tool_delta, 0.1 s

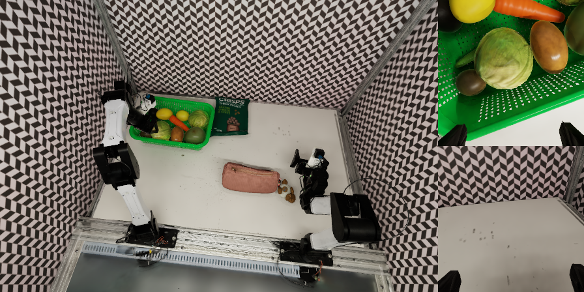R 402 861 471, 19 17 97, 98 2 -19, 93. L -292 812 573, 21 95 23, 88 -9 -46, 82. Camera 978, 2 86 51, 100 -2 0

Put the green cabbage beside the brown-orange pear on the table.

R500500500 L518489526499498501511
